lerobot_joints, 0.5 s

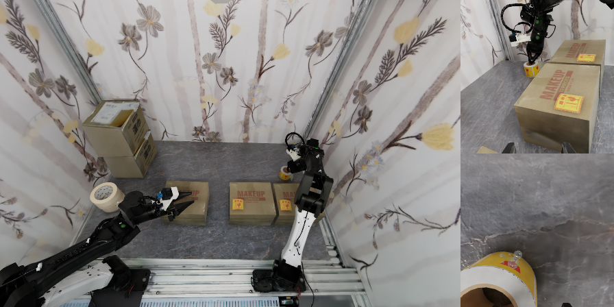R joints -22 136 118 -53 -15 -38, 518 -459 61, 38 13 -92, 33 -95 0, 39. L joints -33 56 25 26 30 10, 227 47 244, 42 -90 -9, -90 -40 -14, 31. Camera -111 -86 883, 67 -2 -75, 0 -100 3
{"right_j1.pos": -21.9, "right_j2.pos": 135.8, "right_j3.pos": 117.6, "right_j4.pos": -53.1, "right_j5.pos": -15.2, "right_j6.pos": -38.2, "right_grip.pos": 41, "left_j1.pos": -32.8, "left_j2.pos": 56.3, "left_j3.pos": 25.5, "left_j4.pos": 25.7, "left_j5.pos": 30.2, "left_j6.pos": 10.1, "left_grip.pos": 32}

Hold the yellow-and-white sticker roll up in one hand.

{"right_j1.pos": -21.3, "right_j2.pos": 136.7, "right_j3.pos": 117.0, "right_j4.pos": -51.8, "right_j5.pos": -14.8, "right_j6.pos": -37.5, "right_grip.pos": 42, "left_j1.pos": -32.8, "left_j2.pos": 56.3, "left_j3.pos": 25.5, "left_j4.pos": 25.7, "left_j5.pos": 30.2, "left_j6.pos": 10.1, "left_grip.pos": 32}
